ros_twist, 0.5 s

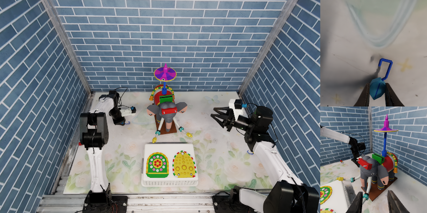R 325 -206 301, 51 86 -6, 86 -51 0, 37. L 454 291 25, 7 -17 -98, -92 -38 0, 23. Camera -123 63 882, 64 -2 -77, -1 -100 1

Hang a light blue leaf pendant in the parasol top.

right_twist: {linear: {x: 0.000, y: 0.000, z: 0.000}, angular: {x: 0.00, y: 0.00, z: 0.00}}
right_gripper: {position: 0.037}
left_twist: {linear: {x: 0.016, y: -0.107, z: 0.225}, angular: {x: -0.95, y: -0.68, z: 0.71}}
left_gripper: {position: 0.018}
